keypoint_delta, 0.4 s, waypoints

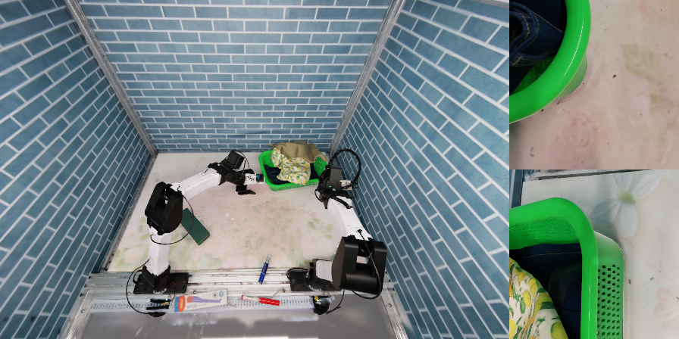R 342 702 513, 32 65 69, 17 68 -71, 55. L 6 751 533, 65 74 19, -8 31 -95, 74. Camera 879, 1 76 65, 100 -1 0

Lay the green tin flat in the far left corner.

R500500495504507495501499499 L480474470501503506440536519
